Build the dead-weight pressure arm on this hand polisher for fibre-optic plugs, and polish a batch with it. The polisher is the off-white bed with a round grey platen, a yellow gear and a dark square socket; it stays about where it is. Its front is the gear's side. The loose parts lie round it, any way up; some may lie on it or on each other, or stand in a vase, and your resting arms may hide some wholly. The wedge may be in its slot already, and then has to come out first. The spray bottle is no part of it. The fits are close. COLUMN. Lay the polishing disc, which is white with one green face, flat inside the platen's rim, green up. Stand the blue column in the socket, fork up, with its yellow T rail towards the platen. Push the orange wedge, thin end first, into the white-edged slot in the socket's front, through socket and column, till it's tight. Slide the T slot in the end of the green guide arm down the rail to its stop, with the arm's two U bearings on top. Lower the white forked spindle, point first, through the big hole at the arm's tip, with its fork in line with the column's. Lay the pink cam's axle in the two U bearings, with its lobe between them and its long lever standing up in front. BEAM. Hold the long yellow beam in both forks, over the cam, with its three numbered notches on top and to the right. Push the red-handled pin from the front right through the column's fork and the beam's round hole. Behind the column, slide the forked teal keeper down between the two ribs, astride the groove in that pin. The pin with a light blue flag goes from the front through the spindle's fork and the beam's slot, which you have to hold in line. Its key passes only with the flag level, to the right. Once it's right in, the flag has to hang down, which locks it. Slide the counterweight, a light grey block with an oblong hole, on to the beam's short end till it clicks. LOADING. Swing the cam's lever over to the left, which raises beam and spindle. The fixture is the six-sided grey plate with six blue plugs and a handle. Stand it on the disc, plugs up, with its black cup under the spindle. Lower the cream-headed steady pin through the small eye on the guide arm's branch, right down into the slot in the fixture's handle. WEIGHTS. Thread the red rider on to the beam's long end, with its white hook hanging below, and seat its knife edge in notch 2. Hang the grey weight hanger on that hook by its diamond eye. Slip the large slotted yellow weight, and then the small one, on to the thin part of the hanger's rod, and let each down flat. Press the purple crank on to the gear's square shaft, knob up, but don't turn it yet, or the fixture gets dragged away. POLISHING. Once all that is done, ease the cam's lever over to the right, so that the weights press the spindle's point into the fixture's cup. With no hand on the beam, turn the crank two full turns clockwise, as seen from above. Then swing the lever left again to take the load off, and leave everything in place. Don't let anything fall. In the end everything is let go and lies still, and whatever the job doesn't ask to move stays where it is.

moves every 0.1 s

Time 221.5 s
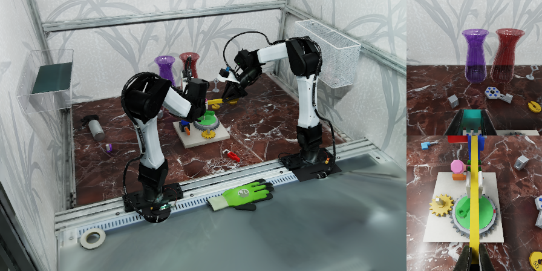C537 R516682561428564473464499593010 L475664549463515592593502537019

L501503501
L501503501
L501503501499500500490
L502503501
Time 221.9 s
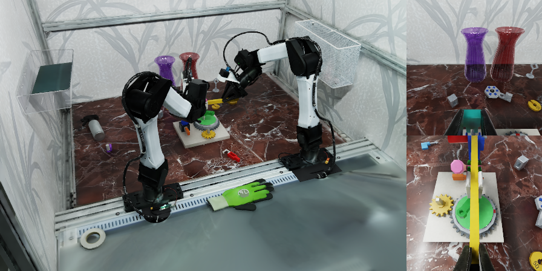C537 R516682561428564473464499593010 L475665549464516592593503536019

L502503501
L501503501
L501501500
L501501500
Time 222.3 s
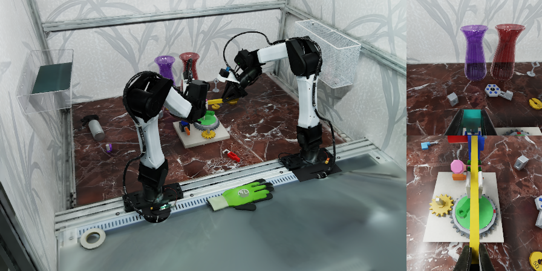C537 R516682561428564473464499593010 L476666550464516592593504536019

L501501500
L500503500
L500503499
L500504499
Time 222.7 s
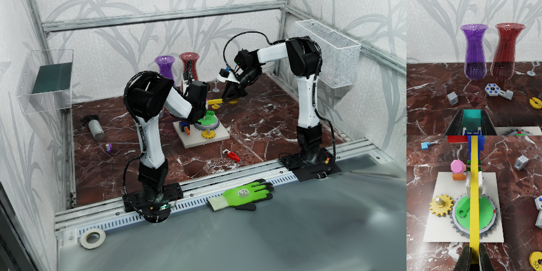C537 R516682561428564473464499593010 L476667550464516592593504536019

L500503500
L500504500
L500504500
L500504500
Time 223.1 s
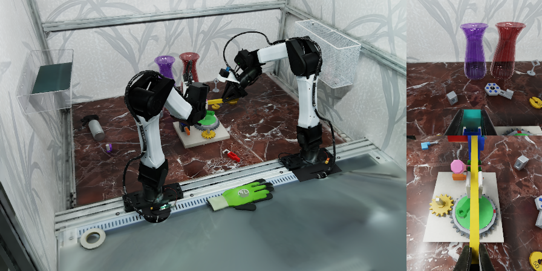C537 R516682561428564473464499593010 L476668550464516592593503536019

L500504500
L500504500
L500504500
L500504500
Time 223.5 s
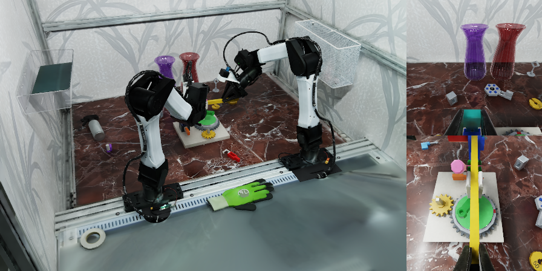C537 R516682561428564473464499593010 L476668550463515592593502537020

L500504500
L500504500
L500504500
L501504500
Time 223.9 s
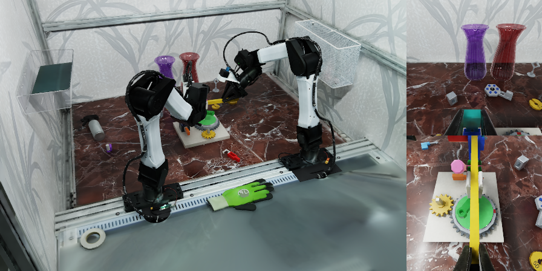C537 R516682561428564473464499593010 L476668550463515592593502537020

L501504499
L500504499
L500504500
L500503500
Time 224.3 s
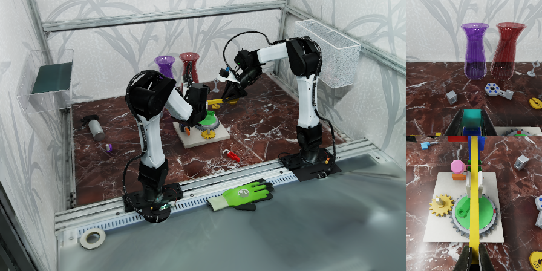C537 R516682561428564473464499593010 L476669549463515592593502537019

hold
L500495500
L500493500
L500493500
L500496500
L500500500
L500502500501500500490
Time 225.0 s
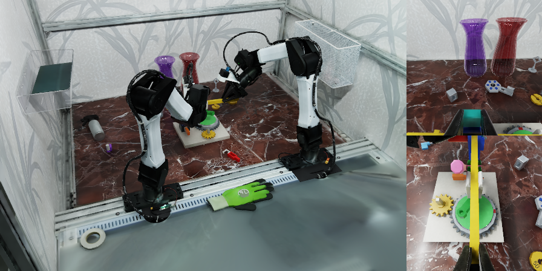C537 R516682561428564473464499593010 L476671549463517592593504536019

L500503501502500500490
L499504502503500501490
L499505502503500501490
L499506502503500502490
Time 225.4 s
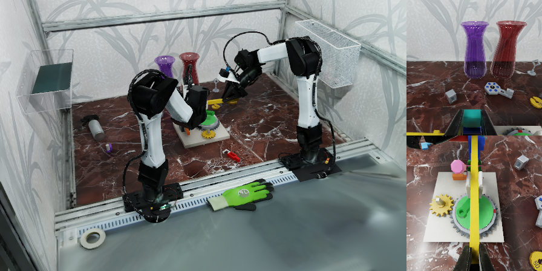C537 R516682561428564473464499593010 L476671549463514592593502537020

L500506501
L500506502
L500506502
L500506502
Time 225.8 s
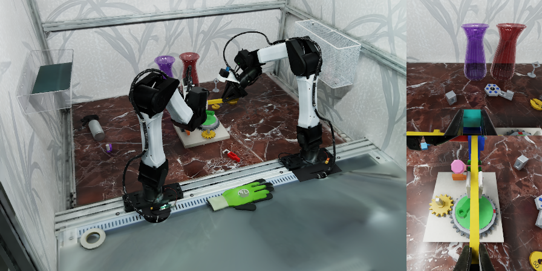C537 R516682561428564473464499593010 L476671549463512592593501537020

L500506502
L500506502
L500506501
L500506501
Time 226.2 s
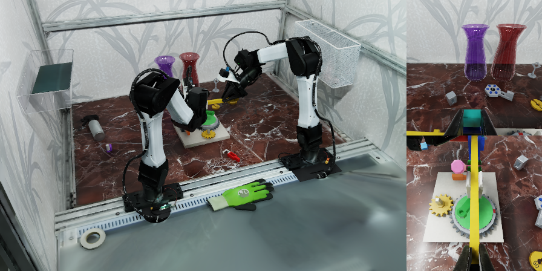C537 R516682562428564473464499593010 L476671549463511592593501538020

L500506502
L500506502
L500506502
L500506502
L500506502
L500504501499500500490
L500502500
L500503501
L500504501
L500505501
L500507502
L500508502498500501490
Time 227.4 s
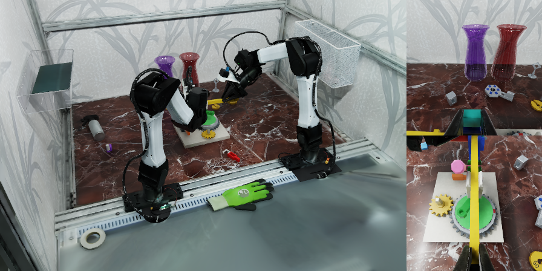C537 R516682562428564473464499593010 L476671549462511592592501538020

L500509503497501501490
L500509503497501501490
L500509503497501501490
L500509503497501501490
L500509503497501501490
L500509503497501501490
L500509503496502501490
L500509503496502501490
L500509503496502501490
L500509503496502501490
L500509503496502501490
L500509503496502501490
L500509503496502501490
L500509503496502501490
L500506502498501501490
L501503501499501500490
L500505501
L500507502498501501490
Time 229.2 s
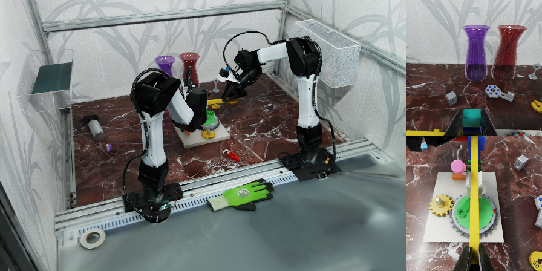C537 R516682561428564473464499593010 L476671549462510592592501538020

L500508502497501501490
L500509503497501501490
L500510503496501501490
L500511503496502501490
L500511503496502501490
L500511503496502501490
L500511503496502501490
L500511503496502501490
L500511503496502501490
L500511503496502501490
L500511503496502501490
L500511503496502501490
L500511503496502501490
L500511503496502501490
L500511503496502501490
L500511503496502501490
L500511503496502501490
L499508503496500501490
L498504503496498501490
L499505503496498501490
L499505502496499501490
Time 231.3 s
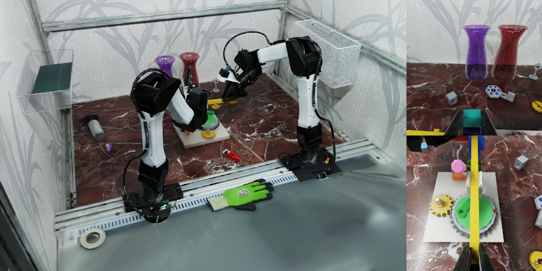C537 R516682561428564473464499593010 L476671549461511591592501539020

L500505501497502501490
L500504501497506501490
L501505501497506501490
L502504502497505501490
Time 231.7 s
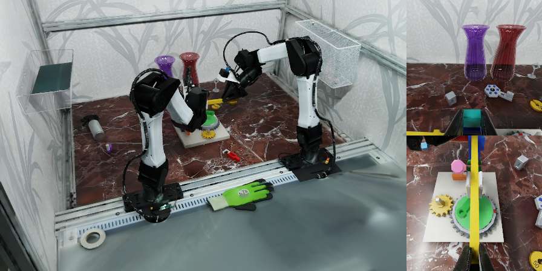C537 R516682561428564473464499593010 L476671549463511592593501537020

L502505503497500501490
L502505503497497501490
L501505504497497501490
L500505505497497501490
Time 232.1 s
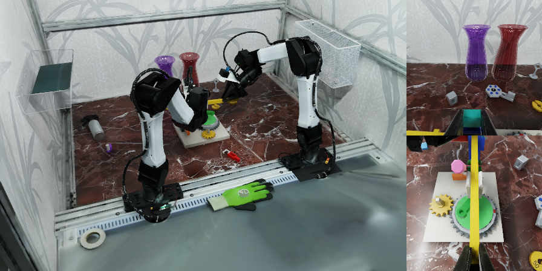C537 R516682561428564473464499593010 L476671549461511591592502539020

L499504504497502501490
L499504504497506501490
L499504503497506500490
L499504503498506500490
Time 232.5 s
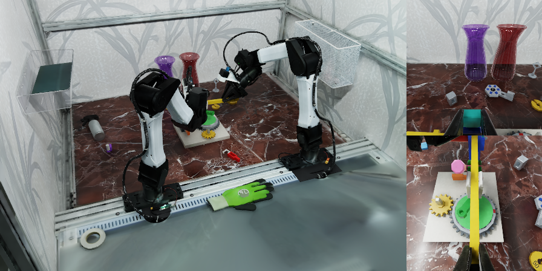C537 R516682561428564473464499593010 L476671550463511592593502537020

L500505503498502500490
L501505502498500501490
L501505502
L501505502
L501505503
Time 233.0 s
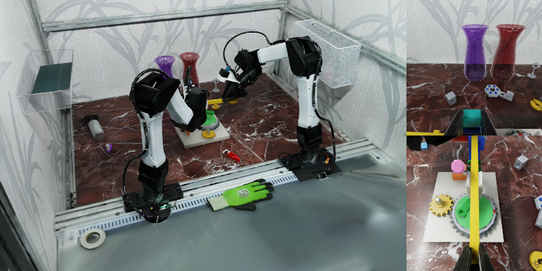C537 R516682561428564473464499593010 L476671549463511592593501537020

L501505503
L501504503
L501504503497500501490
L501504503497500501490
L501505503497501501490
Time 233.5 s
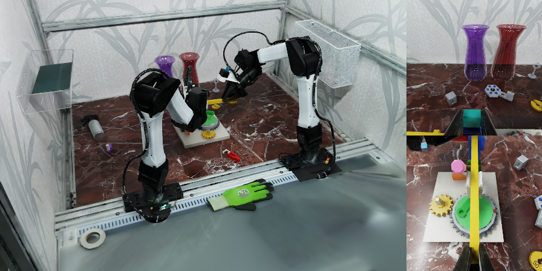C537 R516682561428564473464499593010 L476671550462511592593501538020

L501504502497501501490
L501505502497501501490
L501505502
L501505502
L501504502
L501502501499501500490
L502499499500500500490
L501500499
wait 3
L501500500500501500518
L501500500500501500518
L501500500500501500515
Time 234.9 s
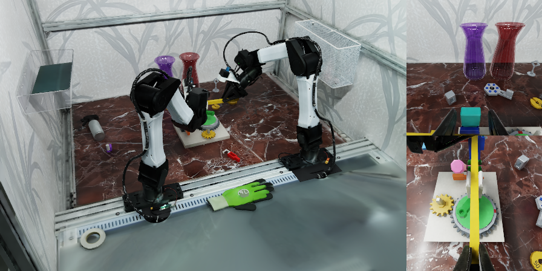C537 R517682561428564473464499593010 L476672550464512592593503536036

L500497499
L499495499
L499495499
L500496495
L502496490
L502496488
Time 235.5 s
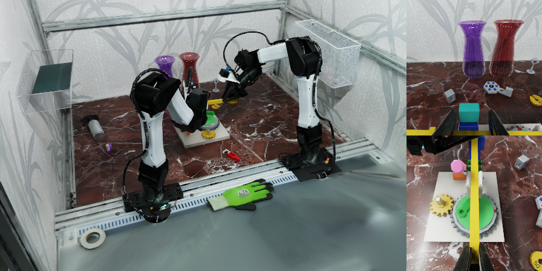C537 R517682561428564473464499593010 L477673549464513593593504535036

L502493487502498499500
L501491487503497498500
L500492485502497498500
L499494486501497499500
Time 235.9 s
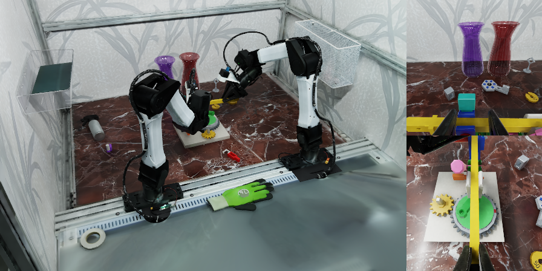C537 R517682561428564473464499593010 L479672545465512593594503535036

L497494487500498499500
L496494490499498499516
L495495491499498499516
L495496493498498499509
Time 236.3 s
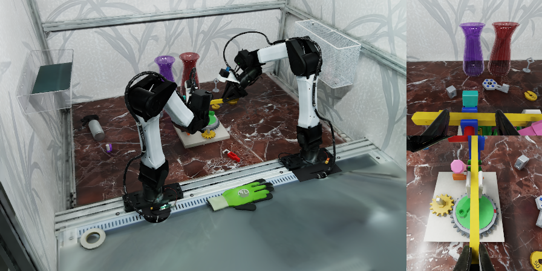C537 R517682561428564473464499593010 L479671543465513593594503535051

L495498495
L494497495498499499500
L494496496498499499500
L494495496497499498500
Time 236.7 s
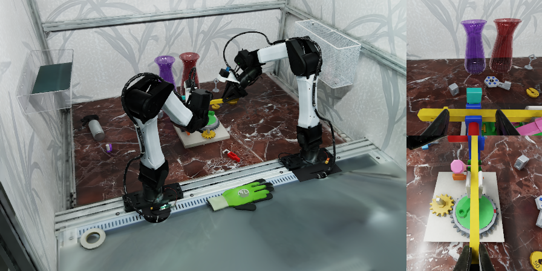C537 R517682561428564473464499593010 L478671542464516592593504536052

L495495496497500498500
L494495497496500498500
L493493497496500497500
L492493498496500497500
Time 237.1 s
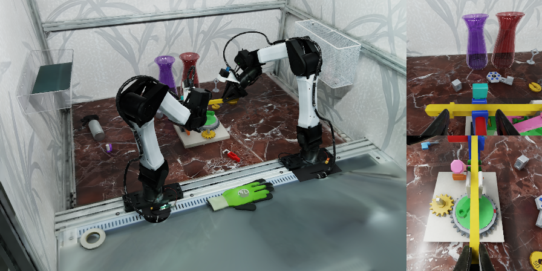C537 R516682561428564473464499593010 L476671540465521591594506535052

L493492498496500497500
L493493497496500497500
L493493496496500497500
L492492495496500497500
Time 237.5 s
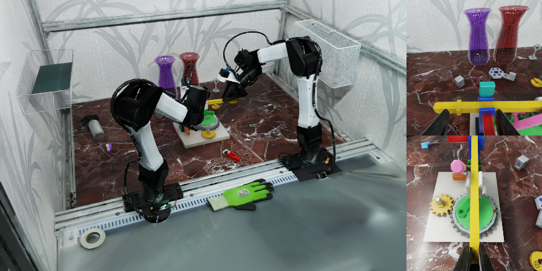C537 R516682561428564473464499593010 L474671539465526590594507534052

L492492495496500497500
L492492495496499496500
L492493494496499496500
L491494492495499496500
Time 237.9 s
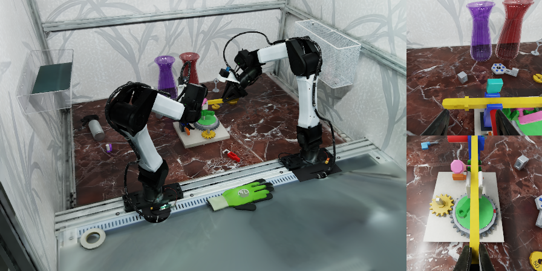C537 R516682561428564473464499593010 L472671537466532588594507534052

L490494491495499497500
L488494489494499496500
L487495488494499496500
L484498483492498495500
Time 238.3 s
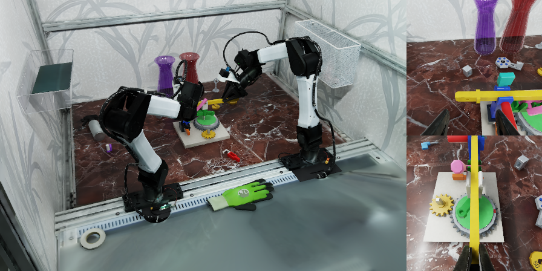C537 R516682561428564473464499593010 L468671533466539586594507534052

L482501479489498494500
L479506473486497493500
L476511467484496492500
L480513469485496493500
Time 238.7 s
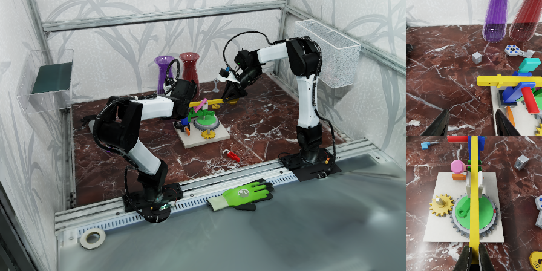C537 R516682561428564473464499593010 L462672525466551579593505536052

L481518467483495492500
L482521465482495492500
L483518468485495492500
L485519466485494491500
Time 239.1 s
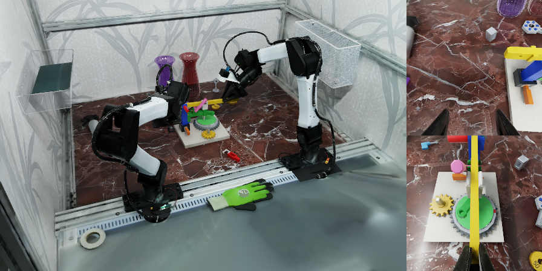C537 R516682561428564473464499593010 L456678517466564569592505540052

L486523465484493490500
L489522469485493491500
L490525466484492490500
L491528463484491489500
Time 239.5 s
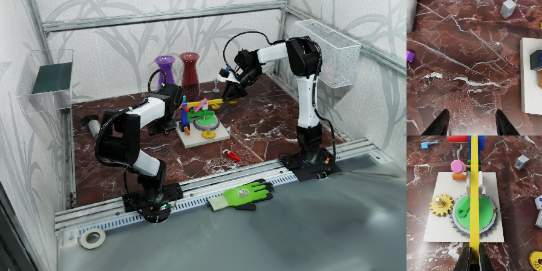C537 R516682561428564473464499593010 L452685508469577555589503546052

L492524467486492491500
L494526464485492491500
L496525464486492490500
L496523465487492491500
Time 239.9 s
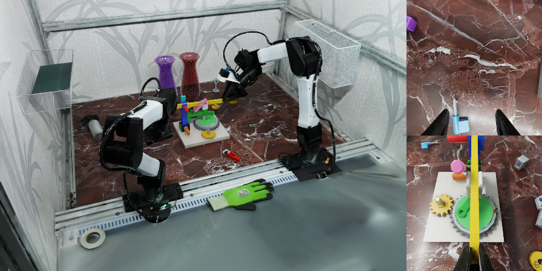C537 R516682561428564473464499593010 L450691499473586542585501553052

L499522469489493493500
L502520475492495495500
L502519479493495496500
L501515482495496497500
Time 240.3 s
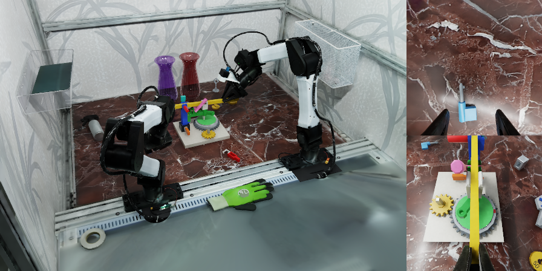C537 R516682561428564473464499593010 L450697492475591534582501557052

L501511486496496498500
L501509487497497498500
L501509488497497499500
L500509488497497499500
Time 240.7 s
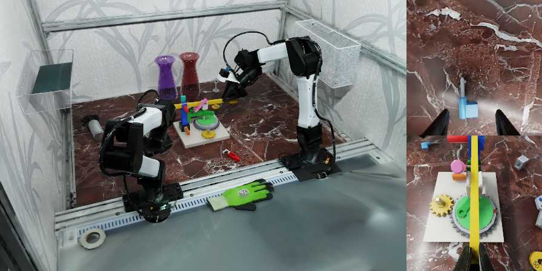C537 R516682561428564473464499593010 L451699490477592532581500559052

L500509488497498499500
L499507489497498499500
L499505491497498500500
L499503493
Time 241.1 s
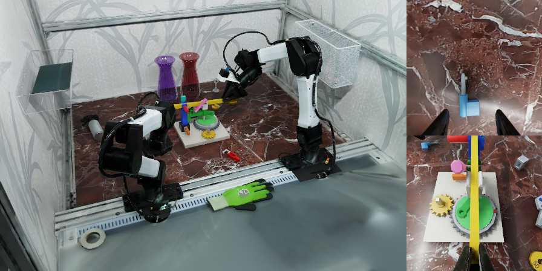C537 R516682561428564473464499593010 L452701488478592531580499560052

L498503494
L498502494
L498502494
L498502495
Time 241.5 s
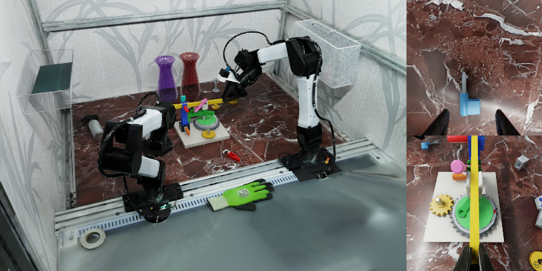C537 R516682561428564473464499593010 L452701488478593530580500560052

L498502496
L498501497
L498500499
hold
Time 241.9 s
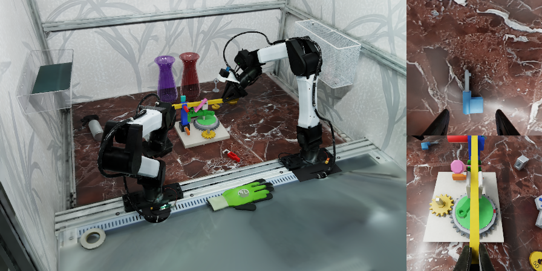C537 R516682561428564473464499593010 L451702487477593528579501561052

hold
hold
L501506499
L502513498
L502512498
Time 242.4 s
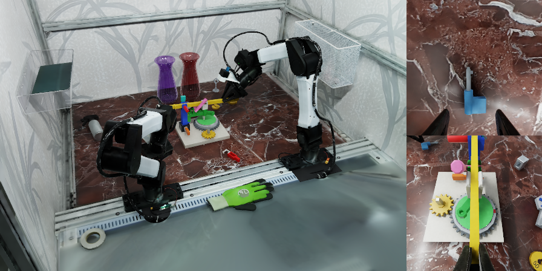C537 R516682561428564473464499593010 L452705485477594526580503560052

L503510501
L503508504504499499500
L503509503503499499500
L502506503503499499500
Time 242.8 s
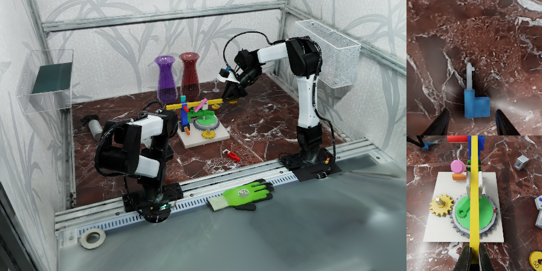C537 R516682561428564473464499593010 L452709484477594526580503560052

L503504504503499499500
L503505504503499499500
L502505503
L502505502
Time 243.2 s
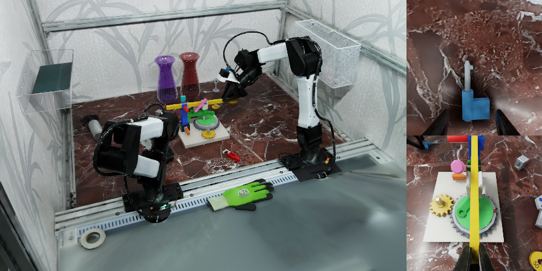C537 R516682561428564473464499593010 L453710483477594527580502560052

L503505503503499500500
L502504503
L501501504
L500499504
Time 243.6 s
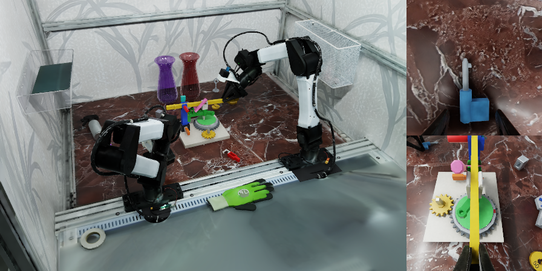C537 R516682561428564473464499593010 L453712483477593528580502560052

L500499504
L500499504
L500499503
L500499503
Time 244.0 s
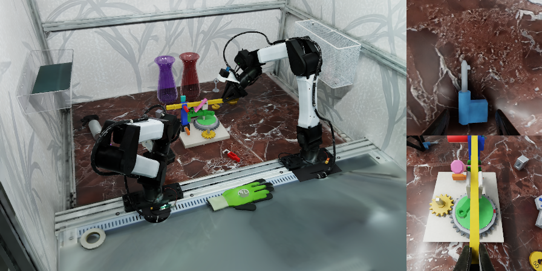C537 R516682561428564473464499593010 L453712484477593529579501561052

hold
L500500501500500500460
L500500500500500500460
L500500500500500500467
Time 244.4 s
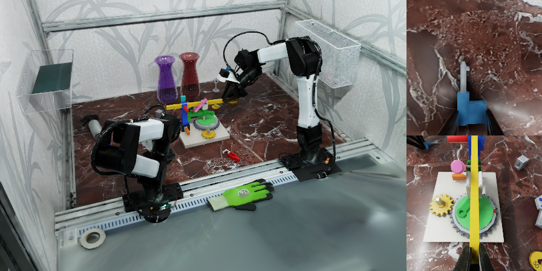C537 R516682561428564473464499593010 L453712484477593529579501561029

L500500500500500500472
L500500500500500500472
L500500500500500500472
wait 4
L498495502
L496490504
L500473511499503498490
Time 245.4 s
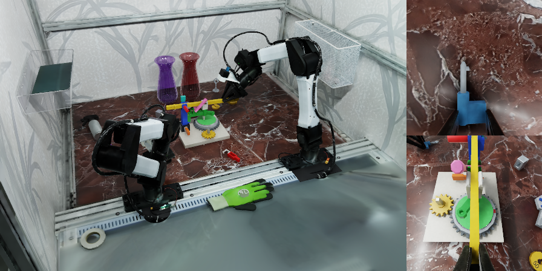C537 R516682561428564473464499593010 L452711484476593528579501562029

L505456519497507497490
L521454522493513493490
L533464518487518491490
L541478511483519490490
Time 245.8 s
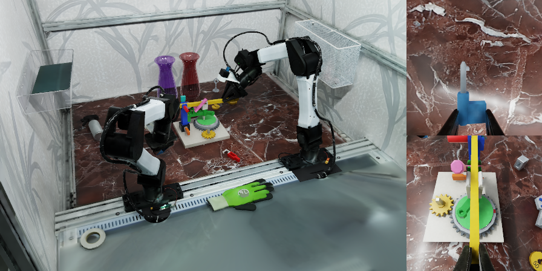C537 R516682561428564473464499593010 L457698493482595525583501555029

L544483508483518490490
L538485506487515491490
L536484511492512492490
L535484515494510494490
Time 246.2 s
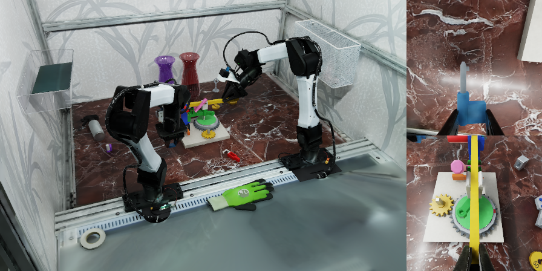C537 R516682561428564473464499593010 L468693498491598515590502543029

L536484518495509494490
L536484523498506495490
L534484526500504496490
L533485527502503497490
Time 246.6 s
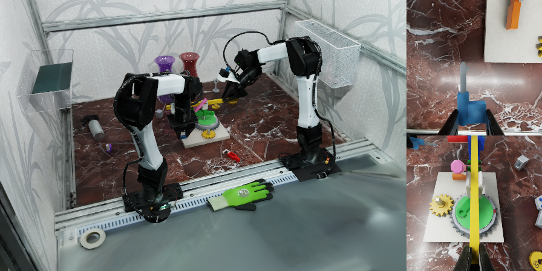C537 R516682561428564473464499593010 L479689506494599515593500536029

L532486528504501498490
L531486530506500499490
L529486531507499499490
L530486533508498499490
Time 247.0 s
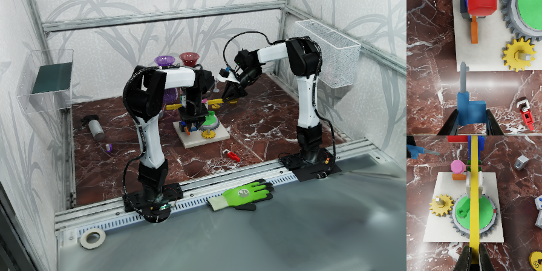C537 R516682561428564473464499593010 L487687514495598519594499534029

L531486534510497499490
L531486534510497499490
L530487532510497499490
L527488529510497499490
